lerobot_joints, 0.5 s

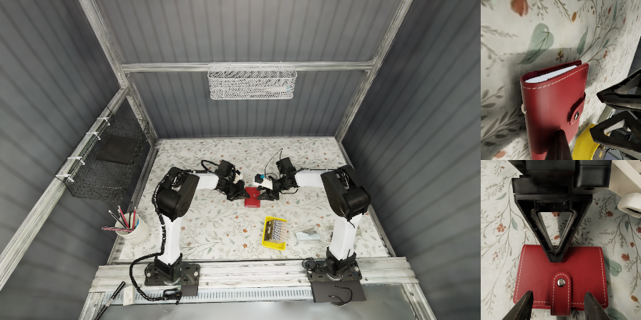R joints 21 111 60 -13 -43 -55, 329 -51 49, 4 75 -66, 100 -6 -1, 45. L joints -28 118 66 -13 43 -37, 327 6 31, -4 -75 -66, 0 -66 75, 0. Camera -148 42 876, 64 -1 -77, -2 -100 -1
{"right_j1.pos": 20.8, "right_j2.pos": 110.6, "right_j3.pos": 59.8, "right_j4.pos": -13.2, "right_j5.pos": -43.1, "right_j6.pos": -54.6, "right_grip.pos": 47, "left_j1.pos": -27.6, "left_j2.pos": 117.9, "left_j3.pos": 66.3, "left_j4.pos": -12.5, "left_j5.pos": 43.0, "left_j6.pos": -36.9, "left_grip.pos": 0}

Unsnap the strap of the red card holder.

{"right_j1.pos": 21.8, "right_j2.pos": 113.1, "right_j3.pos": 58.5, "right_j4.pos": -8.2, "right_j5.pos": -42.1, "right_j6.pos": -52.4, "right_grip.pos": 46, "left_j1.pos": -27.3, "left_j2.pos": 121.3, "left_j3.pos": 66.3, "left_j4.pos": -9.7, "left_j5.pos": 44.2, "left_j6.pos": -35.7, "left_grip.pos": 0}
